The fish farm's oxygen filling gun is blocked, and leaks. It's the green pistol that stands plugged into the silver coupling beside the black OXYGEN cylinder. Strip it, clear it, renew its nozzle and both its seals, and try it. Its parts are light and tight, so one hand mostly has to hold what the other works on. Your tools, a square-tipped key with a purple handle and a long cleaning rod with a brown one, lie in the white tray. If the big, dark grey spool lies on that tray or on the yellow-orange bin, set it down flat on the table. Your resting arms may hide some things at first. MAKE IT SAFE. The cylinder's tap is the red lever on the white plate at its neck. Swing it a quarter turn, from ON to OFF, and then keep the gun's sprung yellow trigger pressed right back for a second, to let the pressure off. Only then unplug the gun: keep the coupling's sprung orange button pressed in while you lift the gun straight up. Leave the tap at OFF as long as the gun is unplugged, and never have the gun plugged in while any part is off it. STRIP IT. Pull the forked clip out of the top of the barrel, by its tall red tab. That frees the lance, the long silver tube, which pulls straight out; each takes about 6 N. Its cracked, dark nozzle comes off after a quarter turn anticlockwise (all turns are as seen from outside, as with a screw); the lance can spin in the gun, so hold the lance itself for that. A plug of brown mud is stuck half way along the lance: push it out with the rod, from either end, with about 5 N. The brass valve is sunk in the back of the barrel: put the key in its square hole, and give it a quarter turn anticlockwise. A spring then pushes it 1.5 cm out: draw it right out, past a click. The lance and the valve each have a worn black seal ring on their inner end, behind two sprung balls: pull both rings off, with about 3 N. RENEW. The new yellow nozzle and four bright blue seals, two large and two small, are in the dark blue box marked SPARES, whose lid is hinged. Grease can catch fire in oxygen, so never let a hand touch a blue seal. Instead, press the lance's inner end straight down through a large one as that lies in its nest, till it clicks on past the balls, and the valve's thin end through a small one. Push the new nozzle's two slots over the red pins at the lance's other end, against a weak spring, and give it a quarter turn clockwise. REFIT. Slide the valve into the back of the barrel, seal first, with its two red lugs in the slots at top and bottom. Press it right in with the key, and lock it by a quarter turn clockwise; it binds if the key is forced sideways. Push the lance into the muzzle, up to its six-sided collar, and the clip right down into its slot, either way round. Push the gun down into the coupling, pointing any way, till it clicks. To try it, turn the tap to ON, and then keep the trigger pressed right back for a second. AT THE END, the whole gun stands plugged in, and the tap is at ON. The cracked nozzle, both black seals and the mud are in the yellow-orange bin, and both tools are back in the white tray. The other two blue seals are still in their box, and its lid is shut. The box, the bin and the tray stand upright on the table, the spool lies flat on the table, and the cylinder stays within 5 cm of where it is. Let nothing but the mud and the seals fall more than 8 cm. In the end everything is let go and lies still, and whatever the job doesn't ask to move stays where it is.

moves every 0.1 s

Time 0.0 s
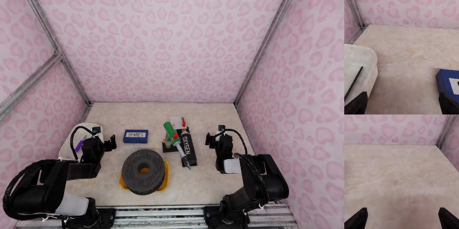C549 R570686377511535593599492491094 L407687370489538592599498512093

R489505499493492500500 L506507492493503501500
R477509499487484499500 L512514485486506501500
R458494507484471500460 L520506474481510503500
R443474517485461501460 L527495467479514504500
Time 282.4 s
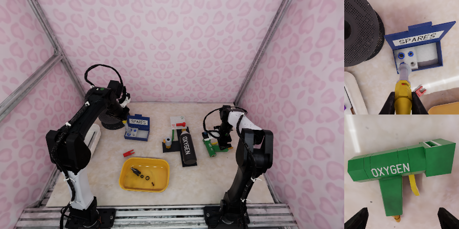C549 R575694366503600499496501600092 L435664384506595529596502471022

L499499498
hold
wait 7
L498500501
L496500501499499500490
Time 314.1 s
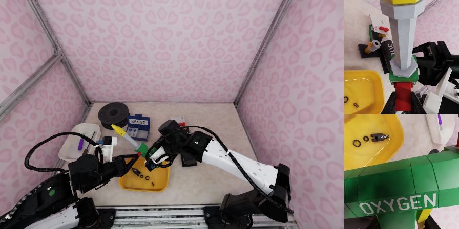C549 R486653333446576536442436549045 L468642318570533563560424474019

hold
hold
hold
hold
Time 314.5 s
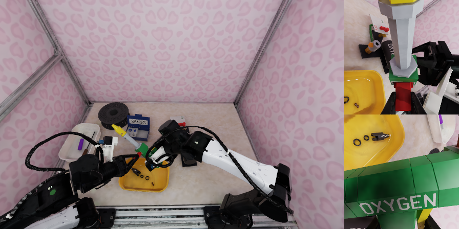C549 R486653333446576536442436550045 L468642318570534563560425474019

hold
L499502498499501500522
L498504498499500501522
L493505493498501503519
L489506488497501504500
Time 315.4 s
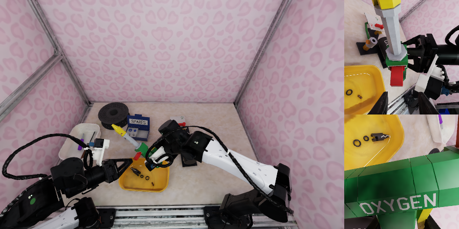C549 R486653333445576536443435551045 L461638312574531559558426466040

R490480514497512527490 L494501501514521504500
R493475524495520539490 L497503503516525504500
R506472534494529550490 L494508517523526508466
R513464540495535558490 L493514530529528511466
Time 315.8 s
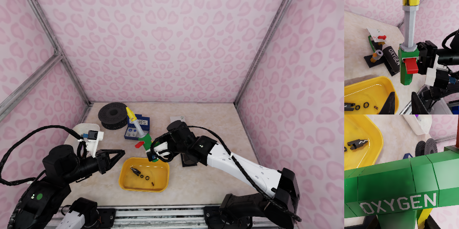C549 R488653340435561545477428565045 L454637322577528558560437451013

R516461542495538563490 L497526548536530517484
R518460542495539566490 L502533559543532521500
R520461541495540567490 L517543561544532523500
R524463539495542568490 L525548560544529523500
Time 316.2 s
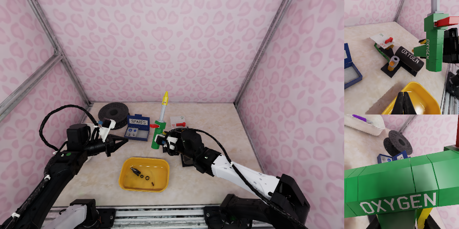C549 R493654351434534566540441570045 L453653344584531544553464424002

R527464538495543569490 L535548553539526519500
R530468539494545569490 L544542548536524516500
R529475536493543568490 L545536542530520512500
R529479533493542567490 L544535536523516510500
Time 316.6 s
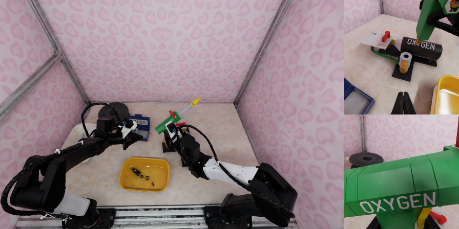C549 R498654362455514588587486547045 L466672360589536529534493406002

R526486526496535556490 L531525522514511507500
R522491521499528544490 L520517510505507504500
R513495512503517528490 L508507501501503502500
R505499506505508516490 L503503497
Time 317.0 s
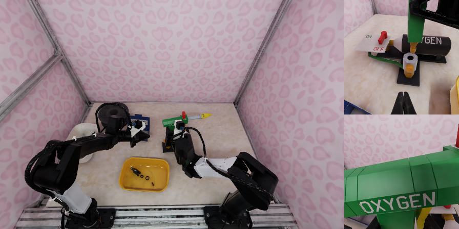C549 R502659368475510596595520523045 L472677364590537525526502404002

R502499501505504508490 L502503495
R502499499504502503490 L501504495497500500500
R504497497504503502490 L501504495497500500500
R504495497504503502490 L501504495496500500500
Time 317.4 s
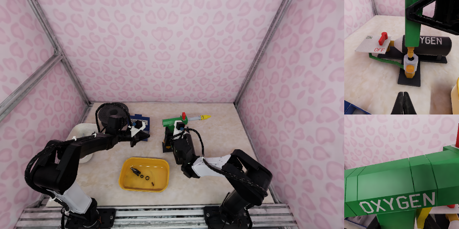C549 R501660369475508596595523523045 L472676365590536525526503404002

R505496497503503501490 L502505494496500501500
R505497497503502501490 L501505494496500501500
R505497497503502501490 L501505495496500501500
R505497497503503501490 L500505495496500501500
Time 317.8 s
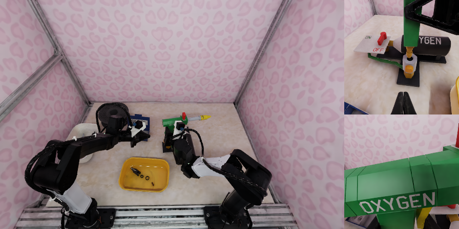C549 R501660369475507597595524523045 L472677364590537525526502403002

R505498498502502500490 L500504496497500501500
R504499498 L500503497
R503500499 L500502498
hold
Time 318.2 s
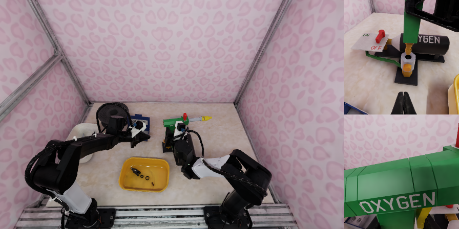C549 R502660369477506597595524521045 L473677363589538524525500403002

hold
hold
hold
hold
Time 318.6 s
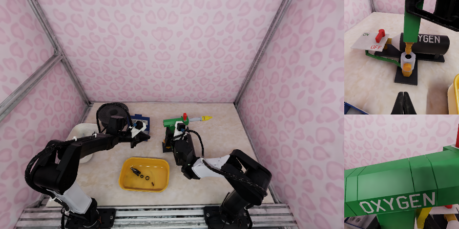C549 R502660368477506597595523521045 L472678363589538524526500403002

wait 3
R500502500
R499505501499500499490
R499509501
R498513502498500498490
R497516503498500497490
R497519503498500497490
R498521502498500497490
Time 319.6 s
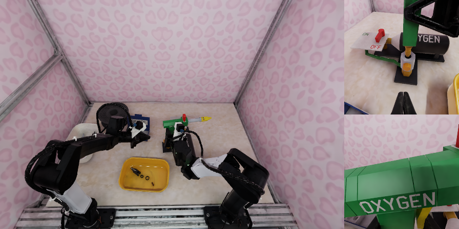C549 R502663369477507597595521521045 L472678363589538524526500403002

R499521501
R500521500498500498490
R500520500
R501520500
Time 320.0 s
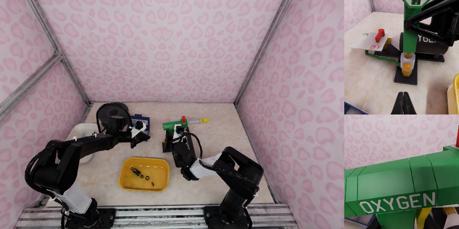C549 R502667369477508597595521521045 L472678363589538524526500403002

R501523500498501497490
R501524500497501496490
R501526500495500494490
R500526500495500494490
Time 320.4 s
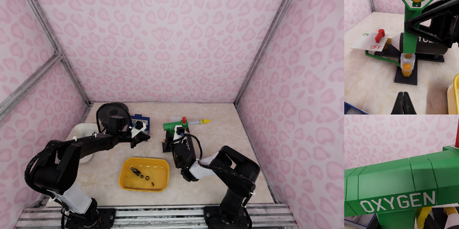C549 R502667368477505597595522521045 L472678363589538524526500403002

R500526500494500493490
R500522500495500494490
R499519501496500495490
R499516501496500496490
R499514502497500497490
R499514502497500497490
R499514502497500497490
R498514501497500497490
R498514501497500497490
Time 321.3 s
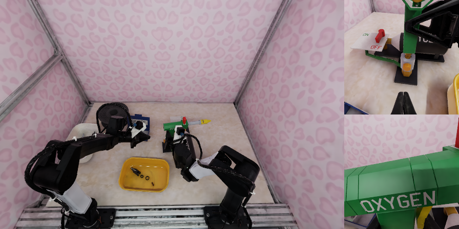C549 R502667368477505597595522521045 L472678363589538524526500403002

R498513501497500497490
R498513501497500497490
R498513501496499497490
R498512501496499497490
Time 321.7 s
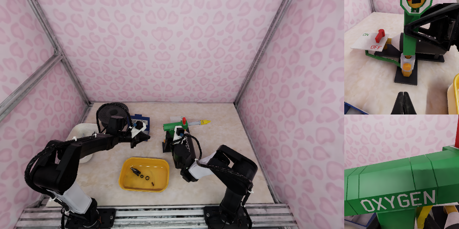C549 R502669369478506597595522521045 L472678363589538524526500403002

R499508501497499497490
R499504500
R499503500
R500502500
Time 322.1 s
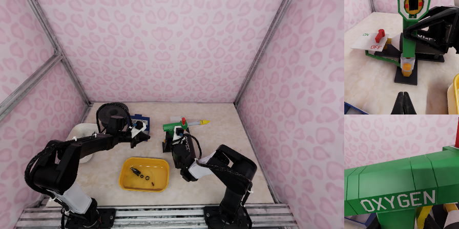C549 R502670369477508597596521521045 L472678363589538524526500403002

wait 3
R501498499
R501498499
R501498499
hold
R501498499
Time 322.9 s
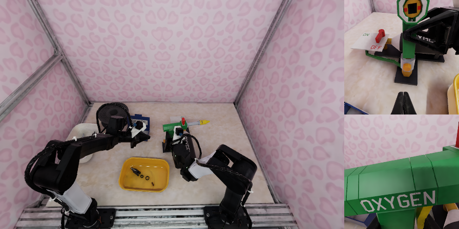C549 R502671369477509597596520521045 L472678363589538524526500403002

R501498499501501500514 L505502507497499501500
R501499499501501500509 L510504513495499503500
R500499499501500500540 L524504533495500504500
R497498498500498502533 L536505551495501506500
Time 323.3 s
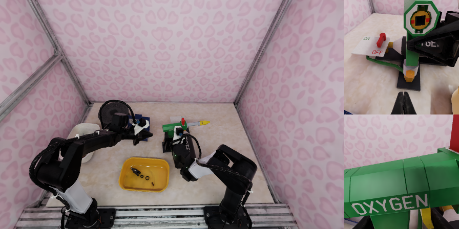C549 R503671369479509597596518519077 L478675369589539523524501403002

R499499499500497502520 L547517559494502507500
R502500500500498502500 L552526557493503507500
R506502501 L558533541493503507500
R509502502 L562536528493503507500
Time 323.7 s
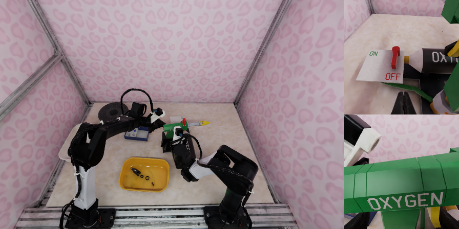C549 R502671368476509597596518522088 L496679386589543517518502402002

R509500503500502502500 L550526512496503504500
R507498503500502502500 L537516506498503502500
R504498502 L515510505
R504499502 L503508509
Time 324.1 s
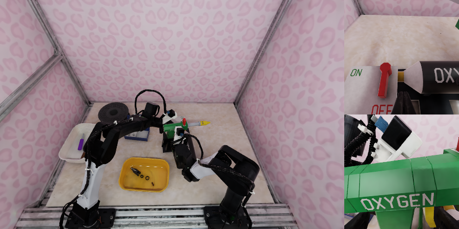C549 R503671369476509597596519522088 L510682386589544512512502401002

R504500502 L497511509498498502500
R504500502 L497513508497498502500
R504500502 L497513508497498502500
R503501502 L497513508497498502500
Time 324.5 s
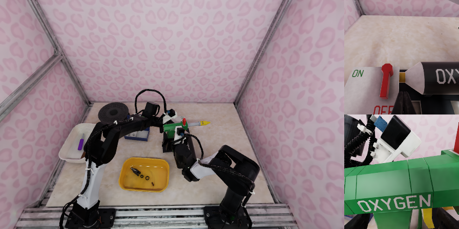C549 R503671369476509597596519522088 L510682387589544512513502401002

R502500501 L496512506497498502500
L497508504
L498502502
hold
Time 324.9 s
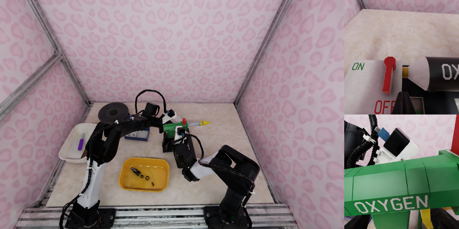C549 R504671369477509597596520521088 L509685388588546513514500401002

L501498500
hold
hold
L505502503502499499500
L510505507502498499500
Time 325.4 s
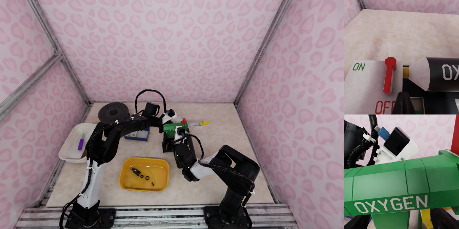C549 R504671369477509597596520521088 L509685389588546513515500401002

L514512506
L515517505500499500500
L511514506
L506506510500499500500
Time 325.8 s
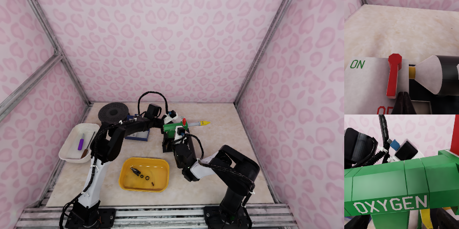C549 R504671369477509597596520521088 L511690391587547514517499401002

L502499518501496500500
L501498523502493500500
L503498527502490499500
L502498530502487499500
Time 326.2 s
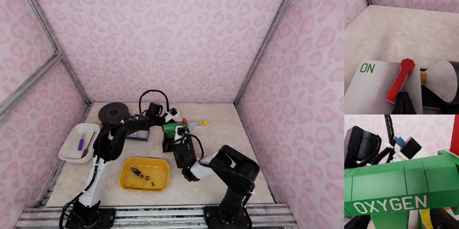C549 R504671369477509597596520521088 L512690396587547518521498402002

L507499529502486500500
L511500528502486500500
L515499524502488500500
L517499521502489500500
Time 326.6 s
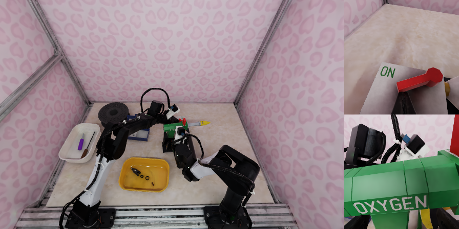C549 R504671369477509597596520521088 L514690404583547529533498406002

L518499513502492500500
L518500507502495500500
L517499504502496499500
L517499504502497499500
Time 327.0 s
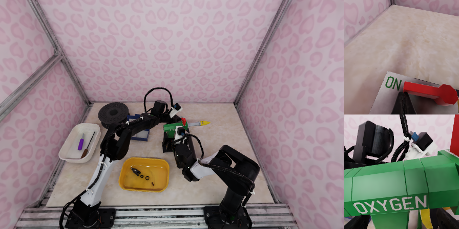C549 R504671369477509597596520521088 L517690407581547534539498408002

L516498501
L515497499503500499500
L514497497503502499500
L514497495503503498500
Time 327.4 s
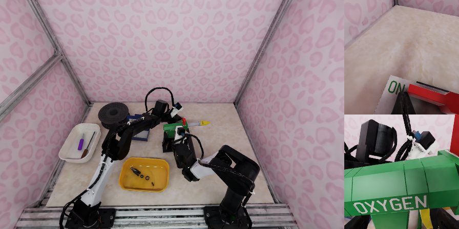C549 R504671369477509597596520521088 L518690409580548536541499409002

L512494494503503498500
L511492493504504497500
L503488491504504497500
L494484488505505497500
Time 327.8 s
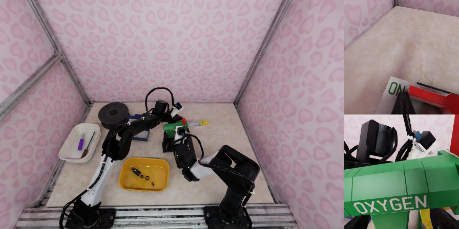C549 R504671369477509597596520521088 L518690409581547536541500409002

L488485486503504498500
L484485483500503500500
L489485486
L493484490
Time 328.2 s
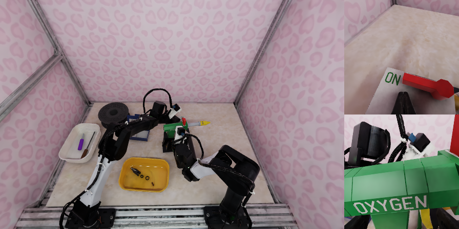C549 R504671369477509597596520521088 L515690406581547535541499409002

L497484493502502499500
L498485493502503499500
L498485493502503499500
L498485493502503499500
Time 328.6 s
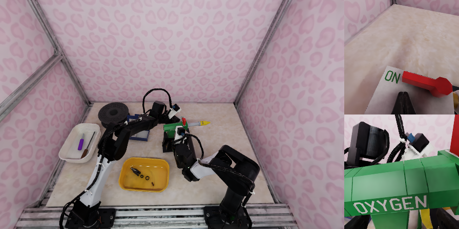C549 R504671369477509597596520521088 L515690405581548535540498408002

L499485494502502499500
L501485497503502498500
L502488499503501498500
L502493500
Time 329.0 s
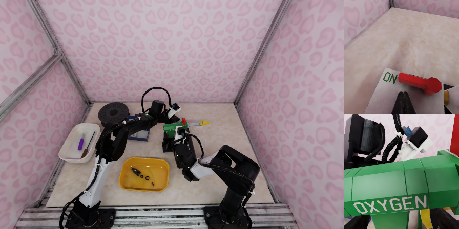C549 R504671369477509597596520521088 L515686404582547534539499408002

L501498501
hold
hold
hold
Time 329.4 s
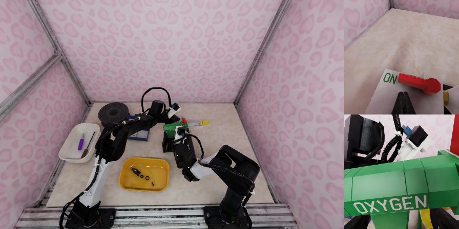C549 R504671369477509597596520521088 L515686404582546534538500408002

hold
hold
hold
L500502500
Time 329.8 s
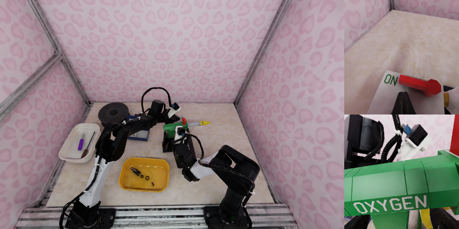C549 R504671369477509597596520521088 L515686404582545534538500408002

L500502500
L500502500
R499500500 L492498496497501502500
R498500499500501500500 L485494492495503503500
R496500499 L467477491494504504500
R494499499 L452459493495503505500
R492499499 L438447495496503504500
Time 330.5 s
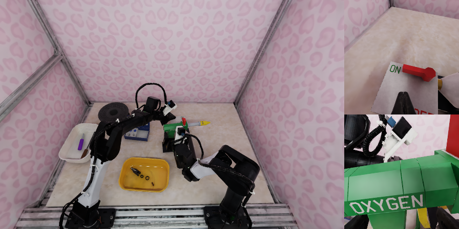C549 R504671369479509597596519519088 L505679404581549532537498407002

R490499499 L432445495497503504500
R491498500501499501460 L429454494496503504500
R492498501501499501460 L428464494496504504500
R493497502501499501460 L426480495496504504500
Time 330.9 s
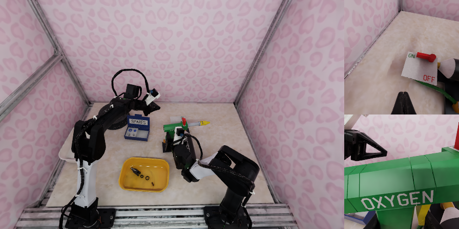C549 R503671368477509597596520521048 L481663406580550534539500408002

R495498503501500501460 L424492496496504504500
R497499503501501501460 L423507497497504504500
R497498503501501501460 L425515498498504503500
R498499503501501501460 L430531499497504503500
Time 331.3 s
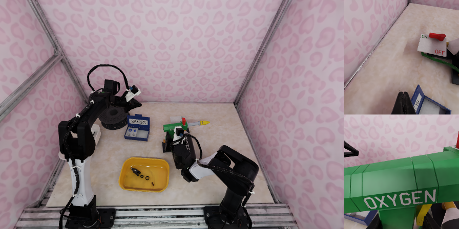C549 R502671368477509597596520521045 L453661409577553537541505409002

R499499502 L434546500496504503500
R499498502 L441562501493503502500
R498498501 L446572500491502502500
R498499501 L462560500492501501500
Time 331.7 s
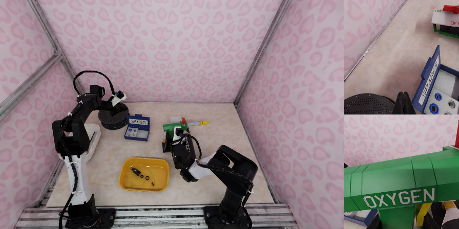C549 R502671368478509597596520520045 L431675411573557538542506410002

R498499501 L477544499493501500500
R498498501 L493525498495502498500
R498498501 L502515497494502497500
R498498501 L505513496494502497500
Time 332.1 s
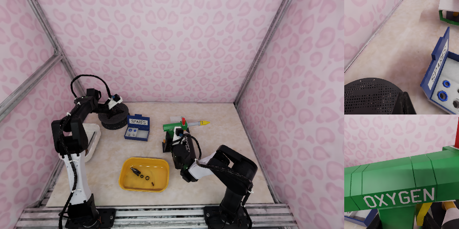C549 R502671368478509597596520520045 L425679412572558539543507410002

R498499501 L505514496493502497500
R498499501 L505515495493502497500
R498499501 L505515495493501497500
R498499501 L505516495492501496500
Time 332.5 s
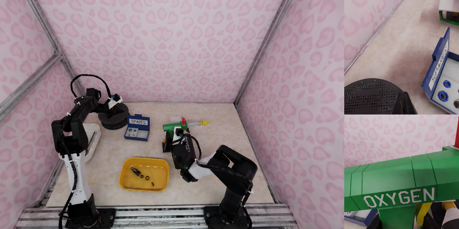C549 R502671368478509597596520520045 L425680412572558538543506410002

R498498501 L504515495493501497500
R498499501 L504511496494501497500
R498499501 L503504497497501498500
R498499501 L503497499
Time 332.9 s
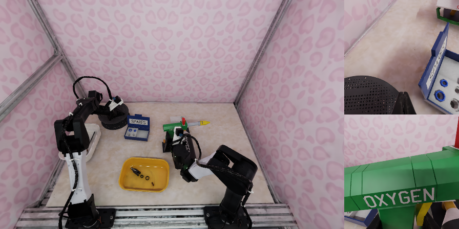C549 R502671368478509597596520520045 L426684410574558534542499409002

R498499501 L501496500
R498498501 L500497500
R498499501 L499498500
R498499501
R498499501
R498499501
R498499501
R498499501
R498498501
R498499501
R498499500
R498499501
